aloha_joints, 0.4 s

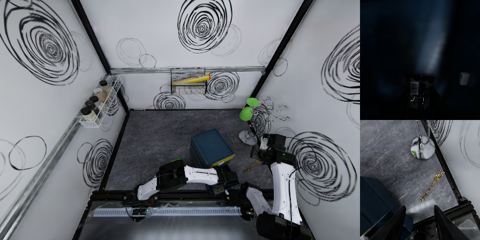R joints -23 48 54 -65 0 0, 189 -381 202, 46 -19 -87, -38 -92 0, 55. L joints -84 127 95 -49 -4 -12, 67 -146 22, 9 -14 -99, -95 -32 -4, 37. Camera -129 73 893, 65 -1 -76, -1 -100 0
[-1.460, 2.225, 1.655, -0.862, -0.070, -0.201, 0.40, -0.395, 0.840, 0.936, -1.141, -0.007, -0.004, 0.60]

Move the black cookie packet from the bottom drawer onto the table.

[-1.462, 2.165, 1.664, -0.858, -0.065, -0.204, 0.38, -0.395, 0.840, 0.936, -1.141, -0.007, -0.004, 0.59]
